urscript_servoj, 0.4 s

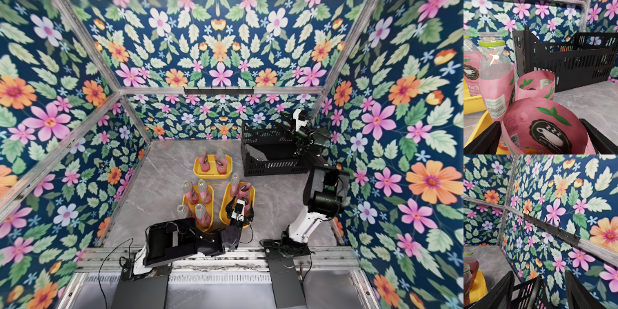R joints -22 104 72 70 -67 19, 464 -328 387, 65 73 22, 68 -69 27, 54. L joints -83 124 50 74 -60 -1, 197 -129 130, 91 -40 -1, -40 -91 2, 77. Camera -56 -50 803, 63 -7 -78, -11 -99 0
servoj([-0.3837, 1.8102, 1.2596, 1.2133, -1.1640, 0.3381]) # right
rq_move(107) # right
servoj([-1.4422, 2.1587, 0.8792, 1.2860, -1.0431, -0.0138]) # left
rq_move(41) # left

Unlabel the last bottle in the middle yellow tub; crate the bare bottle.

servoj([-0.2853, 1.6224, 1.1226, 0.7500, -1.2039, -0.0138]) # right
rq_move(106) # right
servoj([-1.4989, 2.0751, 0.8214, 1.2310, -1.1100, -0.0203]) # left
rq_move(17) # left
